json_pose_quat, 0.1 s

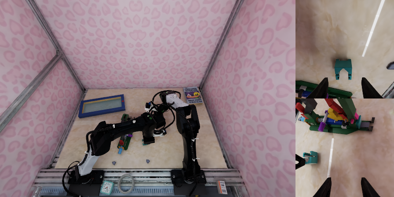R 361 -93 88, -24 66 -71, 96 5 -27, 48. L 211 -66 69, 0 5 -100, -99 -17 -1, 55. Camera -114 -80 884, 64 1 -77, 0 -100 -2
{"right": {"position": [0.361, -0.093, 0.088], "rotation": [0.347, -0.671, -0.637, -0.153], "gripper": 0.048}, "left": {"position": [0.211, -0.066, 0.069], "rotation": [0.018, -0.764, 0.645, 0.015], "gripper": 0.055}}

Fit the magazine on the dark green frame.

{"right": {"gripper": 0.049}, "left": {"position": [0.210, -0.056, 0.063], "rotation": [0.027, -0.766, 0.642, 0.033]}}
